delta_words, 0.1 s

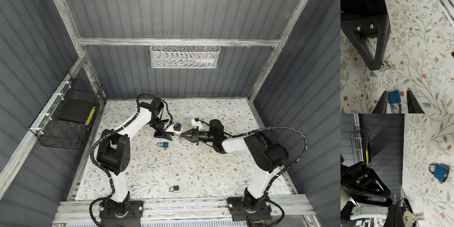R 74 744 478, -97 16 17, 16 99 2, 1. L 11 730 458, 60 79 -12, -30 9 -95, 29. Camera 890, 1 76 65, 100 -1 0

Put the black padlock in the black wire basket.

R right 9 up 2 tipaway 22 ccw 1 tipright 5 close 1 L down 16 near 56 tipnear 2 ccw 6 tipright 2 open 8
